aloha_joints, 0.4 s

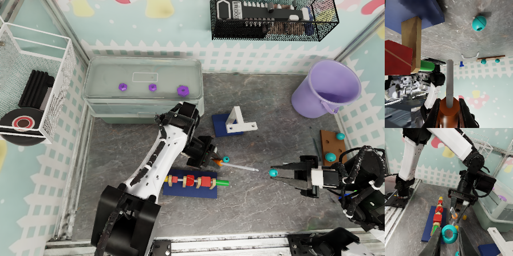R joints 18 56 33 10 -63 -25, 209 -78 263, 13 99 -11, 97 -10 24, 20. L joints -22 107 82 -67 55 -83, 267 51 147, -30 -75 -58, 90 -43 9, 18. Camera 127 179 750, 40 -8 -91, -4 -100 7
[-0.388, 1.866, 1.437, -1.165, 0.952, -1.443, 0.19, 0.317, 0.986, 0.583, 0.182, -1.107, -0.433, 0.21]

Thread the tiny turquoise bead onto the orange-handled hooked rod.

[-0.388, 1.866, 1.437, -1.165, 0.952, -1.443, 0.00, 0.351, 1.025, 0.582, 0.346, -1.100, -0.435, 0.00]
